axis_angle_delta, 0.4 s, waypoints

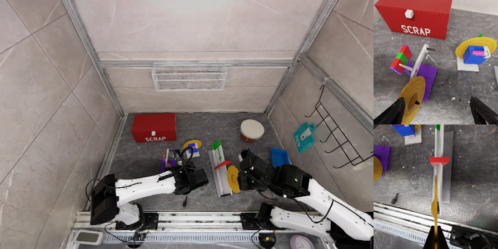R 127 -169 234, 38 24 -90, 15 -97 -19, 3. L 216 106 173, 76 20 -62, 26 -97 0, 87. Camera -116 60 901, 64 0 -77, 0 -100 0

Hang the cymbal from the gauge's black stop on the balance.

right position: 0.1 0.5 0.6; rotation: 0.44 -0.53 0.72 1.7; gripper: 0.0
left position: -0.1 0.7 0.3; rotation: 0.82 0.52 -0.26 1.6; gripper: 8.8
